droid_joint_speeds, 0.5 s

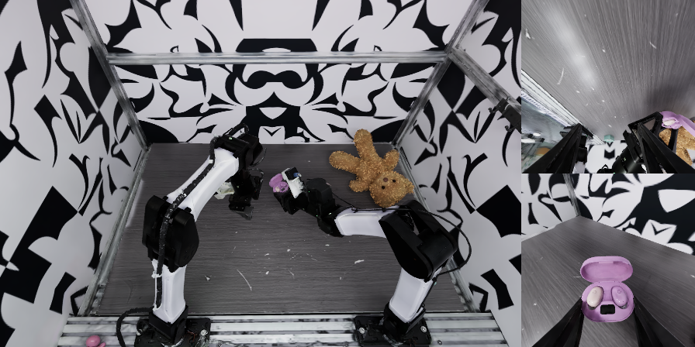R joints 33 106 51 31 -7 -2, 414 -18 113, 70 58 -42, 63 -77 -2, 58. L joints -29 113 109 -84 13 -101, 315 90 170, -11 -21 -97, 95 -30 -4, 76. Camera -115 73 879, 62 -1 -78, -1 -100 1

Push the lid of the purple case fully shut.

[-0.03, 0.38, 0.06, 0.37, 0.33, 0.14, 0.45, 0.00, -0.01, -0.02, 0.01, 0.01, 0.00, 0.20]
